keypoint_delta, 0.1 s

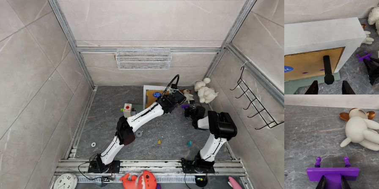R 396 853 562, -12 44 89, 99 0 14, 22. L 203 649 505, 21 61 77, 97 -1 -26, 33. Camera 901, 0 77 64, 100 0 0

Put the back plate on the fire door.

R500500500521500503479500497 L502509508496501501505500499
